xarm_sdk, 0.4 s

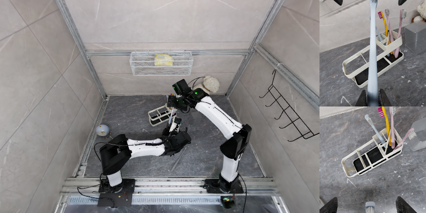R 396 -26 268, 51 28 -81, 0 -94 -33, 74. L 304 1 183, 95 10 -29, 0 -94 -34, 13. Camera -135 56 877, 65 1 -76, 0 -100 -1
right.set_servo_cartesian([396.3, -25.6, 267.6, -157.9, -28.7, -11.1])
right.set_gripper_position(660)
left.set_servo_cartesian([304.4, 1.1, 183.5, -130.6, -63.6, -46.3])
left.set_gripper_position(114)

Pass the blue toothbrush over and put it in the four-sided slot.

right.set_servo_cartesian([395.1, -26.5, 266.0, -158.4, -28.4, -10.7])
right.set_gripper_position(668)
left.set_servo_cartesian([304.3, 1.2, 184.8, -131.4, -63.7, -45.8])
left.set_gripper_position(0)
